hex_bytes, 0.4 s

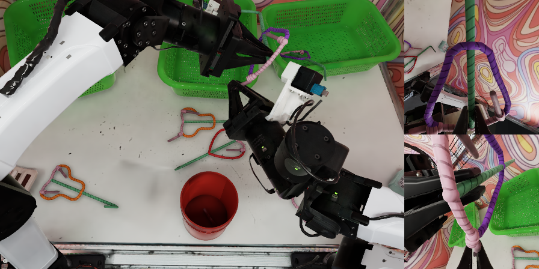R 70 397 292, -40 3 92, 68 68 27, 5. L 106 339 315, 94 34 -6, 35 -90 27, 6. Camera 690, 3 89 45, 100 -3 0

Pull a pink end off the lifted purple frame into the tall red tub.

7EC7DE81680584282EFAF7F480C8047F77FC80CF57
